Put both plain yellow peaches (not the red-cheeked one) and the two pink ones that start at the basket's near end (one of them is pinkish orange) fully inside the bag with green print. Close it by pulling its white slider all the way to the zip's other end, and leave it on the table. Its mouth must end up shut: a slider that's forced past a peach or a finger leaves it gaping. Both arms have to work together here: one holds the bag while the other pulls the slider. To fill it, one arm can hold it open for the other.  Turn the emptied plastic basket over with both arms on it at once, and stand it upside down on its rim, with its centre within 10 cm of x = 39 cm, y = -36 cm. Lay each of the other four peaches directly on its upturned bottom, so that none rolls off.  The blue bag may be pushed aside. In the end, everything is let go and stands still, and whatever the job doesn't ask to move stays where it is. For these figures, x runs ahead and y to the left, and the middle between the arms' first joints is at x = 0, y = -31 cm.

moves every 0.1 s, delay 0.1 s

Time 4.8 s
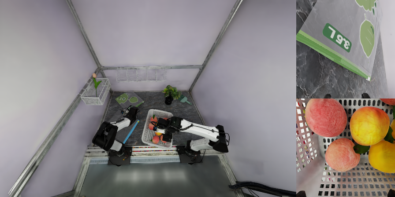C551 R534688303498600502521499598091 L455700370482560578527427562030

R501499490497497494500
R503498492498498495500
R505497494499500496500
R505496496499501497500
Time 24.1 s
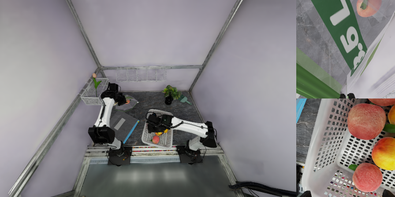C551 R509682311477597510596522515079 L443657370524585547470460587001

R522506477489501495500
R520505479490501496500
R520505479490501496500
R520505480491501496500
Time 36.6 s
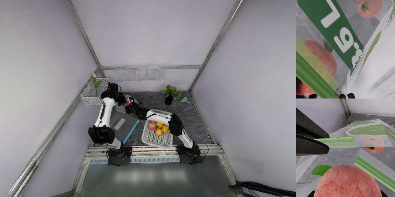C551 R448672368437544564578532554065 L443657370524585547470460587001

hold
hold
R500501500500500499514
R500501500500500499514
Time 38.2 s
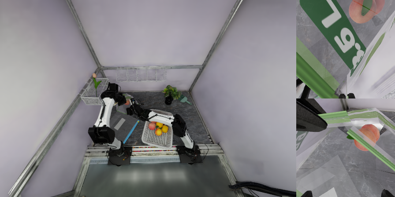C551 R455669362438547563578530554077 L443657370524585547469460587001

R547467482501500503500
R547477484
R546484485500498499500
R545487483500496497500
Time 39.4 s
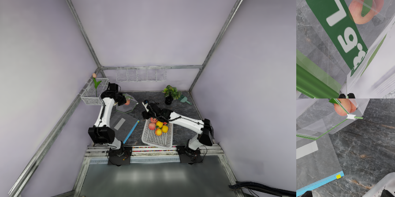C551 R492666346448569550575511565077 L443657370524585547469460587001

R552523470491485476500
R552522469491486476500
R551522469491486476500
R552522468491486476500
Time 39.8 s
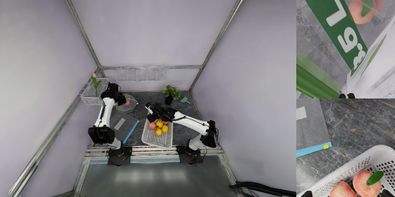C551 R502671341458581541570500572077 L443657370524585547469460587001

R553522469490486476500
R554522469490486476500
R554522468490486476500
R554521467490487476500
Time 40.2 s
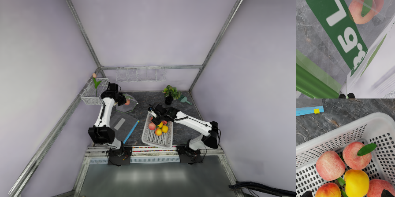C551 R516677334476592530558489581077 L443657370524585547469460587001

R542515474492490483500
R540513477493491484500
R539511479494492485500
R539511480494492485500
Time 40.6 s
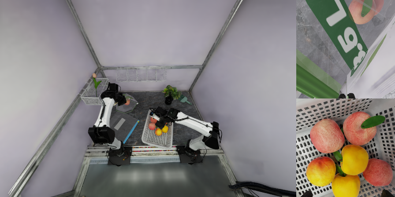C551 R525682328489597522548486586077 L443657370524585547469460587001

R533508484495495489500
R530506485496495490500
R528506486496496491500
R527505486496496491500
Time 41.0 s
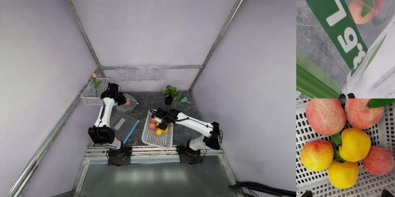C551 R529684325496598520543484589077 L443657370524585547469460587001

R526505486496497492500
R525504487496497492500
R524504487496497492500
R523504487496497493500
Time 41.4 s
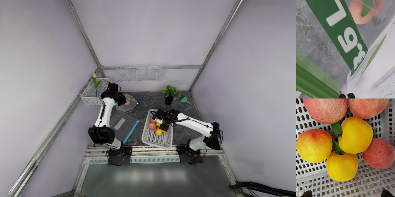C551 R533685324501598518539483590077 L443657370524585547469460587001

R523505487496497493500
R521504488497498494500
R518502490497498496500
R516500491498499497500
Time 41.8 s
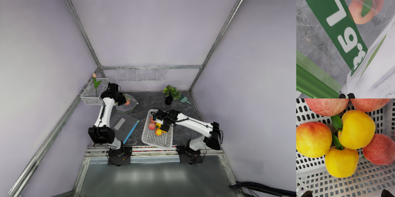C551 R535686323504598517537482591077 L443657370524585547469460587001

R515500491497499497500
R515500491497499497500
R514500491497499497500
R512500492498500498500
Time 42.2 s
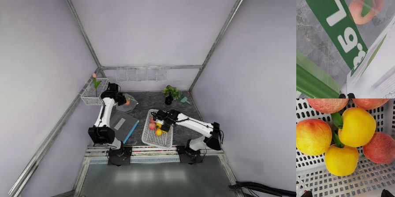C551 R537686322505598517536482592077 L443657370524585547469460587001

R508500495
R504501497
hold
hold
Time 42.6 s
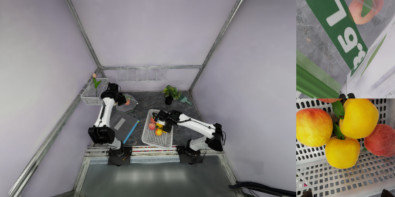C551 R539686321507598516536483592077 L443657370524585547469460587001

hold
hold
R499514502499500500514
R500527504499500500514
R500537506500500500507
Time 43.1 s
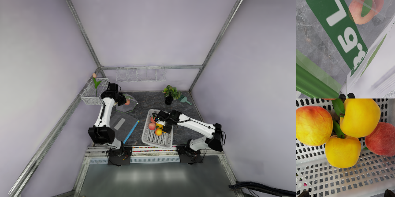C551 R540688321508599515536483592087 L443657370524585547469460587001

R495539509
R490525510502499504500
R489524510502499504500
R489523510502499504500
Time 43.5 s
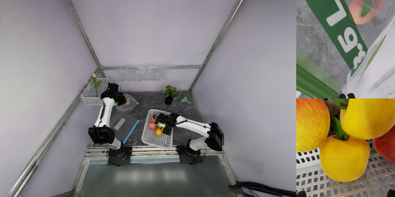C551 R542699321511598514536483592090 L443657370524585547469460587001

R492526507501499503500
R492519506
R491515506501499503500
R491513506501499503500
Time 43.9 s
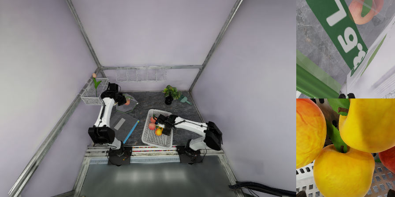C551 R542705322510598515536483592090 L443657370524585547469460587001

R493515505
R494515504
R494513503
R494512503
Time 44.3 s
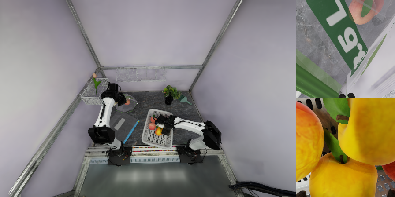C551 R542709323509598515536483592090 L443657370524585547469460587001

R495512503
R495511503
R495508502
R495506502
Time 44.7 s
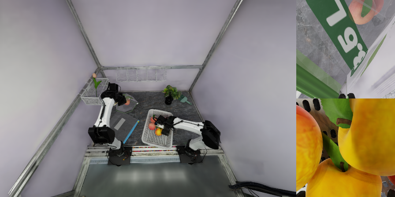C551 R541712323508598516536482592090 L443657370524585547469460587001

R495504501
R496504501
R496504501
R497504501
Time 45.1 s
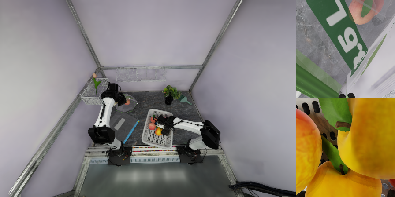C551 R541712324508598516536482592090 L443657370524585547469460587001

R497503500
R498501500
hold
hold
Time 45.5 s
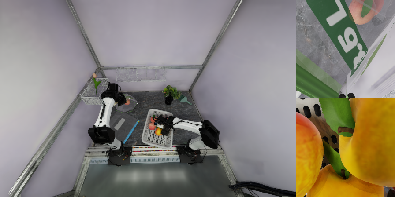C551 R540712324507599515535483592090 L443657370524585547469460587001

hold
hold
R500500500500500500462
R500500500500500500462
R500500500500500500480
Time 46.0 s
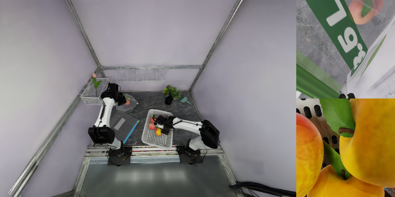C551 R540713324507599515535483592068 L443657370524585547469460587001

R500500500500500500486
R500500500500500500486
R500500500500500500486
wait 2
R500478498
R499455496
R498434496
